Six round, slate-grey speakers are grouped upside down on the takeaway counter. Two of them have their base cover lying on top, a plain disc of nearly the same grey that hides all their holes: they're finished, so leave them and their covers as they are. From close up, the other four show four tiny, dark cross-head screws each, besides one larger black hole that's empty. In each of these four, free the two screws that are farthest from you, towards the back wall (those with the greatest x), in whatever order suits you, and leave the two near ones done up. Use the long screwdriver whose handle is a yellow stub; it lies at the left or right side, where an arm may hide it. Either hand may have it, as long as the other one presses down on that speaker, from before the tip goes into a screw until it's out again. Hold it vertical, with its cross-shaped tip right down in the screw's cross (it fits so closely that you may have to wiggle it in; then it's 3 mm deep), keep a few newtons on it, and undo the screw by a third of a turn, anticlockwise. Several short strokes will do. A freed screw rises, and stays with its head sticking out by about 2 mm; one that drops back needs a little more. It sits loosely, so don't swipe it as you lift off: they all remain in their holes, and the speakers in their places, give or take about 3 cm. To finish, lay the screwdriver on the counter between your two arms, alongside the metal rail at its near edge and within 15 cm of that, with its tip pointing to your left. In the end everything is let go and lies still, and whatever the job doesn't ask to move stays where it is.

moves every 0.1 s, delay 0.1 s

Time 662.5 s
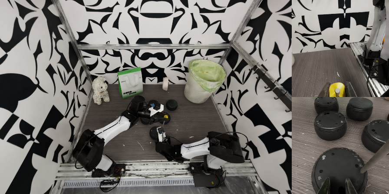C551 R526714336471548582594499534022 L537658338598514487487502401022

R511516495496497491500 L486503526490497496490
R510516494496497491500 L475503519495497490490
R510516494496497491500 L478510498501497493490
R510516494496497491500 L485517482506497497490
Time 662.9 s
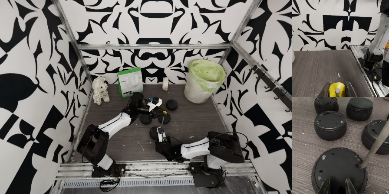C551 R526714336471548582594499534022 L533658343599507488488497401022

R510516494496497491500 L501520477506496507490
R510516494496497491500 L512524478503496515490
R510516494496497491500 L520519493496497517490
R511516494496497491500 L520513507490498517490
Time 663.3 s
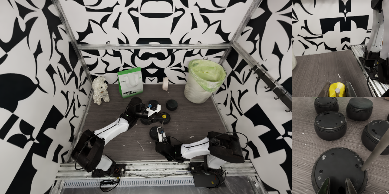C551 R526714336471548582594499534022 L535658335599510488487508401022

R510516494496497491500 L507510523487497510490
R511516495496497491500 L496507527488497504490
R511516495496497491500 L488505525490497499490
R510516494496497491500 L489505520492497499490
